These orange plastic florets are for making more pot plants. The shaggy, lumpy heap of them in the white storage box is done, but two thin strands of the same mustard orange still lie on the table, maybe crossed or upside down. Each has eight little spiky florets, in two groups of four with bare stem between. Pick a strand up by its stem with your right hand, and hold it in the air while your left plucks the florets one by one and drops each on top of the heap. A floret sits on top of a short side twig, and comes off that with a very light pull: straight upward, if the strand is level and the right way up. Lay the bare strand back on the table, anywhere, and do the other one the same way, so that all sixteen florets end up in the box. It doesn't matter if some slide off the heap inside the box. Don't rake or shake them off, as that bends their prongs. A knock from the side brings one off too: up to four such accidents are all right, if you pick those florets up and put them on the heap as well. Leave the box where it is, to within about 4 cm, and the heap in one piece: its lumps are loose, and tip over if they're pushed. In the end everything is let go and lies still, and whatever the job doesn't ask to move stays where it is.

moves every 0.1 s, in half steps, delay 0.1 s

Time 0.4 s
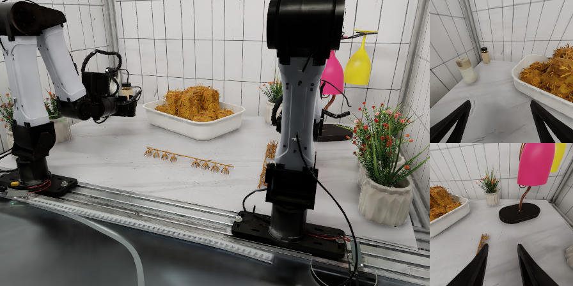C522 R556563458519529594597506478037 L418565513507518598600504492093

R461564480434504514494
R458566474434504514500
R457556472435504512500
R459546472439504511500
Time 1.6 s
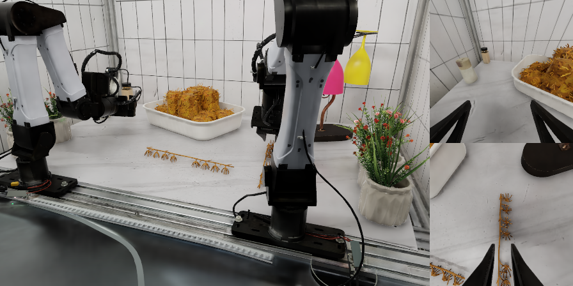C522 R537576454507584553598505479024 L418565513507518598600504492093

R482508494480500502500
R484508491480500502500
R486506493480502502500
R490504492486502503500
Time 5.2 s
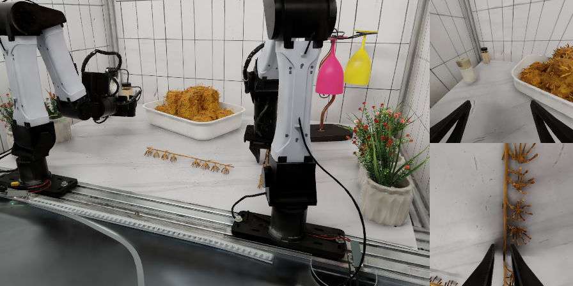C522 R533591451506596526597500477024 L418565513507518598600504492093

hold
hold
hold
hold
R503502497500502498476 L522494489497512507460
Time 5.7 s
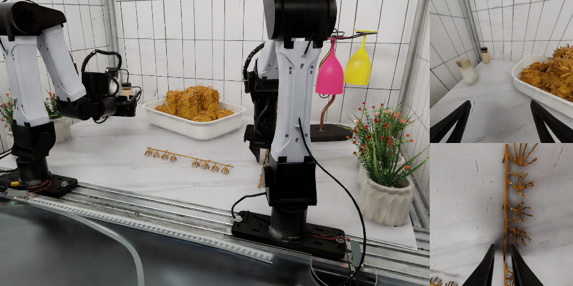C522 R533591451506596527597500477024 L418565513507518598600504492093

R507502496500502498476 L544486478495526513460
R505502497500502500491 L563478470492536520468
R503502495 L576474465493544522488
R503488495504502501500 L580484464489546527493
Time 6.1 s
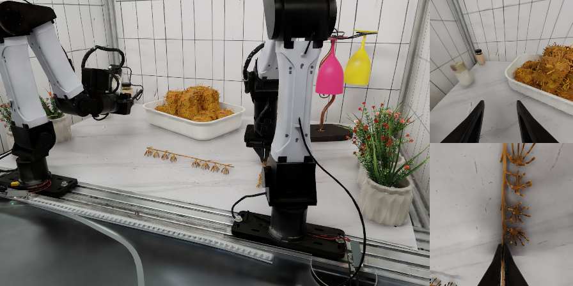C522 R533591451507596527597500477003 L423562510516520597598509482046

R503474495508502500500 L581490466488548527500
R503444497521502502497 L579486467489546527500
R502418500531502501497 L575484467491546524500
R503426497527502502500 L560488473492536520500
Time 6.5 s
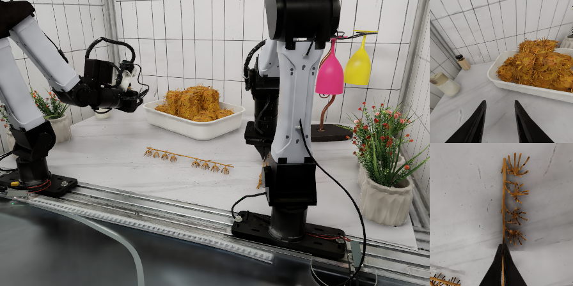C522 R533586451506594532597501477001 L434559505534527590590518461043

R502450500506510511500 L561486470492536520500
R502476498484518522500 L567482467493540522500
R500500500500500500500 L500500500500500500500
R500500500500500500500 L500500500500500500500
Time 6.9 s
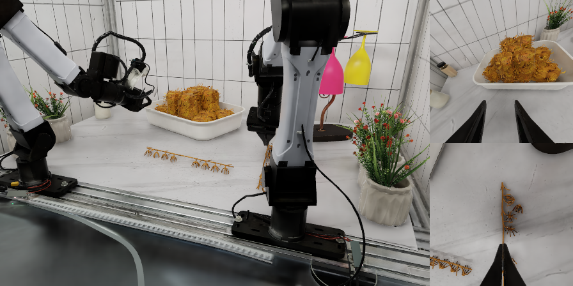C522 R535578453505592539596506473000 L442559501545535582580524445043

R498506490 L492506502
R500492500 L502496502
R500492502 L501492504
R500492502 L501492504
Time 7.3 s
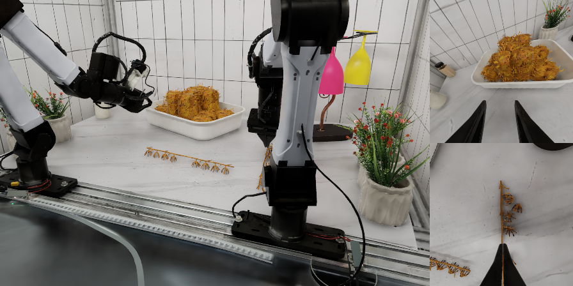C522 R535579452506592538596505473000 L442560501545535582580524445043

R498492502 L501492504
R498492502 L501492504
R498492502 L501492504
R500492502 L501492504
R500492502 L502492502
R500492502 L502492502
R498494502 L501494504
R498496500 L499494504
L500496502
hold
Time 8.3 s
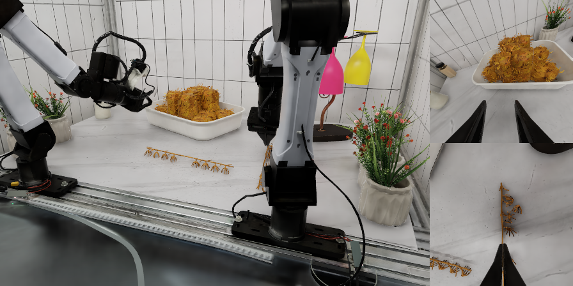C522 R535578453506592539596505473000 L442559501545535582580524445043

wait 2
R495520495494498499524
R492534490489498498524
R491546486487498499517
R490552484485498497500
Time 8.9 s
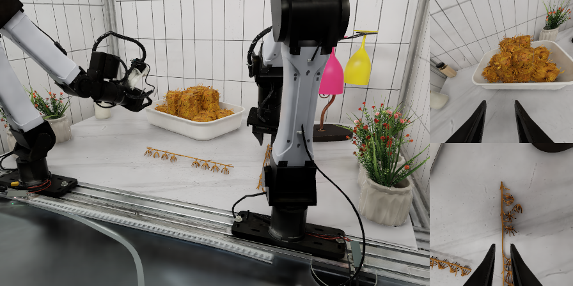C522 R534579452506592538596505474023 L442559501545535582580524446043

R495552485485498497500
R497550488487498497500
R500548490487500499500
R500544490489500498500
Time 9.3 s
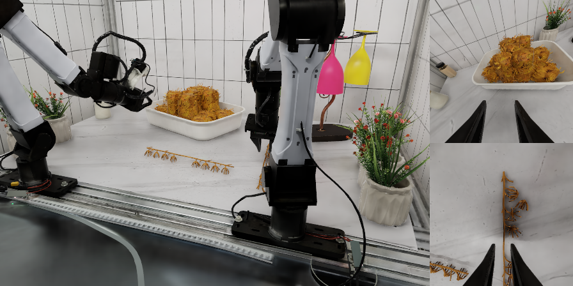C522 R533583452506594533597503475023 L442559501545535582580524446043

R500542490489500498500
R500540490489498498500
R500540490489498496500
R500534492491498498500
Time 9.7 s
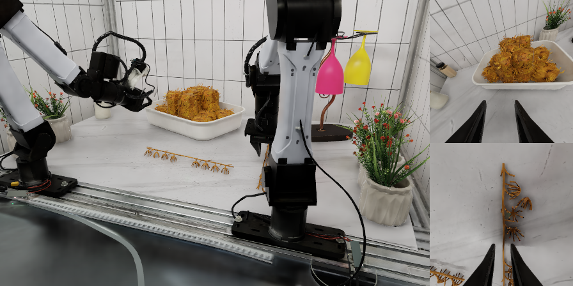C522 R533587451506595529597502475023 L442559501545535582580524446043

R500528492493498497500
R499522494
R501520494
R501520494
R501520494
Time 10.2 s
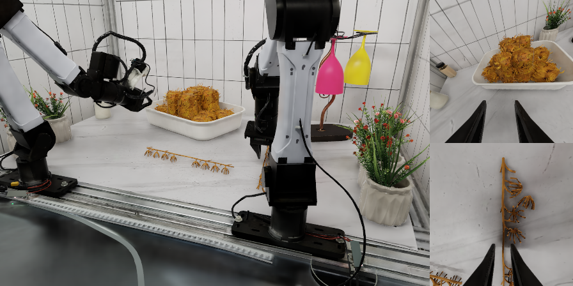C522 R534588451506596528597501475023 L442559501545535582580524446043

R500518492
R499514494
R499508494
R499506496
